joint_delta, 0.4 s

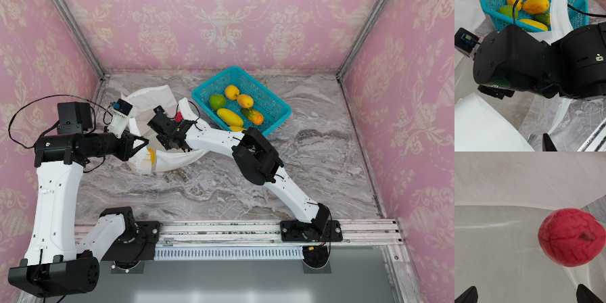R joints 59 141 117 -31 27 13, 368 176 64, 65 21 -73, 52 -82 22, 81. L joints 6 51 62 -67 38 25, 209 223 260, 50 -56 -66, -56 -79 24, 20. Camera -164 -15 872, 48 -1 -88, -1 -100 1

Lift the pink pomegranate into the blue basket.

R490511507525544459501 L500500500500500500490
